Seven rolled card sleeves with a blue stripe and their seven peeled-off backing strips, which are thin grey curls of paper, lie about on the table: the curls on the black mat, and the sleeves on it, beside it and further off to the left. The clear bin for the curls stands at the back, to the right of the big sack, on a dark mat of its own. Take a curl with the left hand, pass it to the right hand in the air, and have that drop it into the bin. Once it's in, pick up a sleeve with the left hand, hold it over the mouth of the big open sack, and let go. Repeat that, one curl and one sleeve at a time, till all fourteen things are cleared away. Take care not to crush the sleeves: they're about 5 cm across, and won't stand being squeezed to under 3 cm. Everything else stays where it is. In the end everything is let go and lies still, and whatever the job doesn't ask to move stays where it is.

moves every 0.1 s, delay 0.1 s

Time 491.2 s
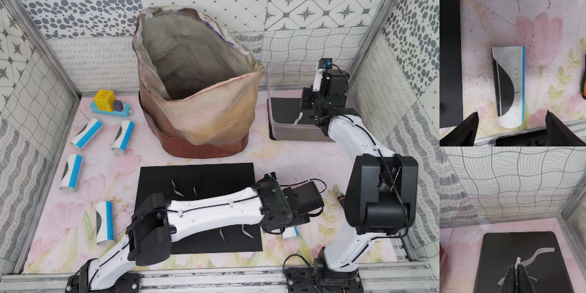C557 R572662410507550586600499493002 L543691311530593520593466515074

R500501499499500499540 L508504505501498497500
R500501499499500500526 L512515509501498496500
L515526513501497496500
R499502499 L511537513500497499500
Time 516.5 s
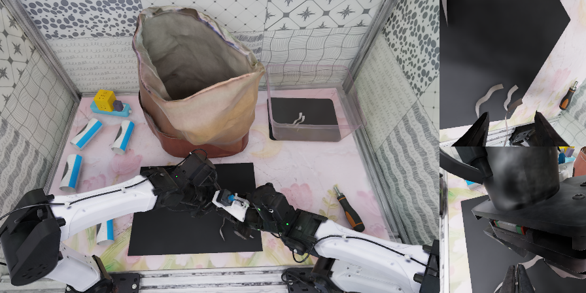C557 R495682315421553533535495593002 L496688323551584517570448549066

R502500504 L499500500500500500509
R502500503
R501500503
R501500502
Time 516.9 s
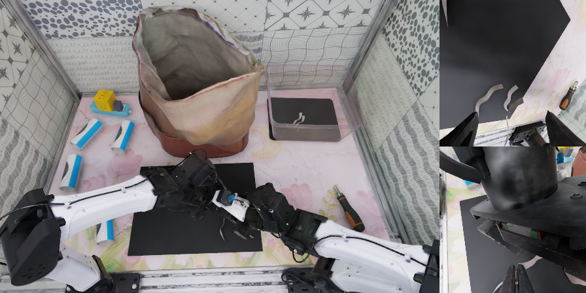C557 R495682316422553534536494593002 L496688323551584517570448549075

L489498496498503502500
L478495492496505504500
L469486496498504504500
L462478504500501503500
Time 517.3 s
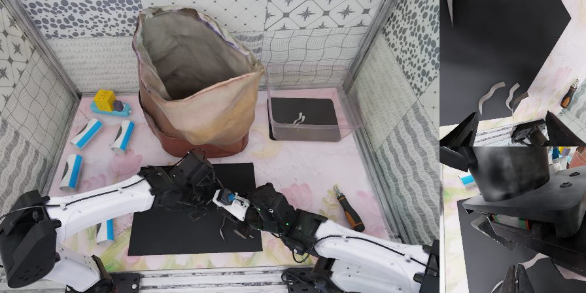C557 R495682316423553535537493593002 L493686322551585516571448548075

R508504501498503499500 L459482502502500505500
R516508502497506497500 L459489496503500507500
R531508512497512497500 L455502484504504511500
R543506521497517497500 L448515476504506514500
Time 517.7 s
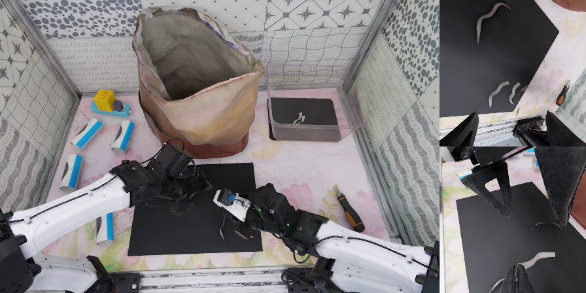C557 R497682316424553536539493592002 L483677323551584520570446547075

R551492539499524499500 L439523475503508518500
R553480550501528500500 L437523478502510519500
R553470558503529500500 L436518487503511519500
R550459562505529502500 L435515492502511520500
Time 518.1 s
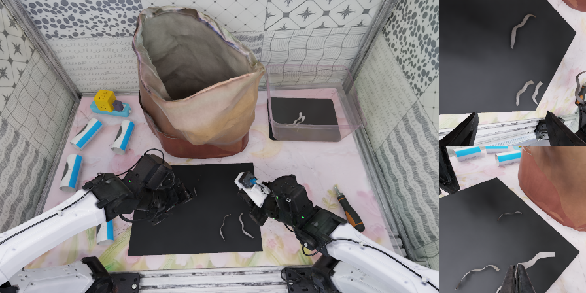C557 R513680330436553556562492578002 L468680317543588522578452540075

R550455562506528502500 L434514493502510520500
R551458561505527502500 L435515491502511521500
R552461560503527502500 L435518486502512522500
R553462560503527502500 L436518484501513522500
